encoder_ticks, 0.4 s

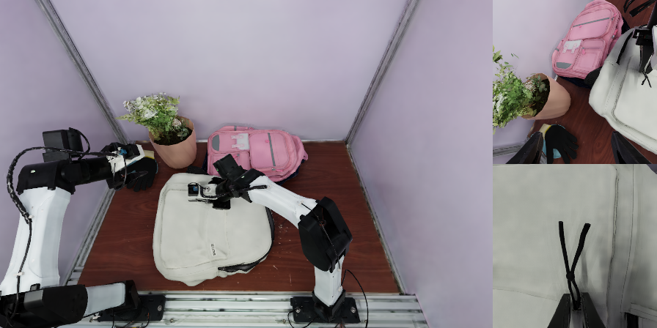R joints 45 107 87 -32 -22 -50, 309 79 165, 15 66 -74, 96 9 27, 8. L joints 10 73 90 -62 39 72, 320 259 356, 64 -52 -56, -76 -39 -51, 61. Camera -120 -71 876, 64 2 -77, 1 -100 -1
2555,3264,3039,1679,1799,1480,8,2164,2881,3070,1339,2493,2864,61

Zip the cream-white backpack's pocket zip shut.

2560,3268,3051,1724,1814,1488,0,2168,2879,3088,1329,2482,2823,62
